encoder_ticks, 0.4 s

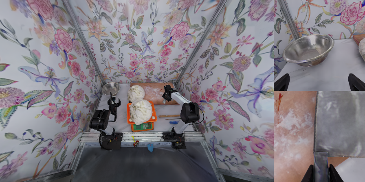R joints 6 101 74 -43 14 39, 399 -304 100, 37 -21 -91, -58 -81 -5, 26. L joints -2 91 12 72 -12 10, 368 323 131, 98 16 -9, 14 -97 -20, 93. Camera -127 59 893, 63 0 -78, 0 -100 0
2111,3194,2890,1561,2212,2495,26,2028,3084,2189,2869,1915,2164,93

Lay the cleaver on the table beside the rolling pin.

2230,3215,2865,1379,2338,3040,0,2028,3084,2189,2869,1915,2164,93
